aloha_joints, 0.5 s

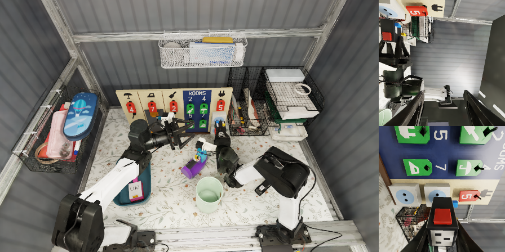R joints 41 112 41 74 45 -92, 412 -95 165, 100 -5 1, -1 -1 100, 38. L joints -21 77 50 29 53 -94, 313 45 331, 27 -96 2, 6 4 100, 65. Camera -112 57 900, 61 -1 -79, -4 -100 -2
[-0.362, 1.352, 0.866, 0.510, 0.926, -1.643, 0.72, 0.719, 1.958, 0.708, 1.290, 0.777, -1.598, 0.42]

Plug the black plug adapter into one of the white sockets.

[-0.362, 1.352, 0.866, 0.510, 0.926, -1.643, 0.72, 0.709, 1.987, 0.736, 1.280, 0.774, -1.606, 0.00]
